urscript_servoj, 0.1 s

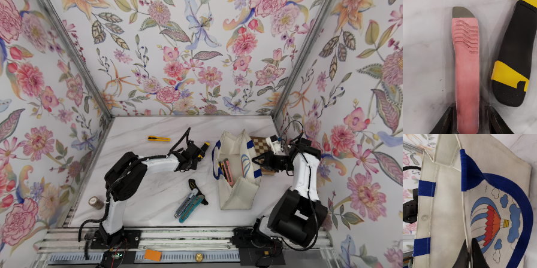R joints -31 79 66 -75 -55 -21, 267 -299 209, 44 69 -57, 8 -66 -74, 6. L joints -46 120 77 -20 -20 -31, 376 2 16, 55 -8 -83, -17 -99 -1, 43. Camera -138 -58 873, 64 -1 -77, -1 -100 0
servoj([-0.5440, 1.3714, 1.1542, -1.3051, -0.9606, -0.3734]) # right
rq_move(239) # right
servoj([-0.8016, 2.0895, 1.3474, -0.3503, -0.3514, -0.5459]) # left
rq_move(141) # left

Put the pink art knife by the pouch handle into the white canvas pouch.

servoj([-0.5406, 1.3712, 1.1617, -1.2971, -0.9531, -0.3578]) # right
rq_move(255) # right
servoj([-0.7930, 2.0898, 1.3250, -0.3278, -0.3325, -0.5251]) # left
rq_move(156) # left
